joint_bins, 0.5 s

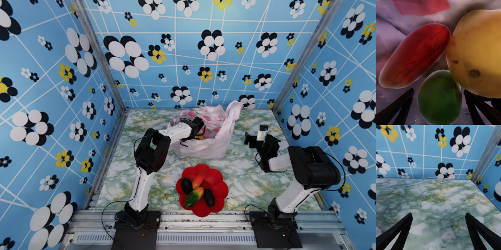R joints -1 98 25 59 0 -1, 423 -312 115, 97 -2 -24, -2 -100 2, 92. L joints -34 123 93 -52 -5 -23, 371 68 39, 15 -1 -99, -19 -98 -2, 91. Camera -136 78 842, 65 0 -76, 0 -100 0

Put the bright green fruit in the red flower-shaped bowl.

128 128 128 128 128 128 255 129 129 129 127 129 129 195
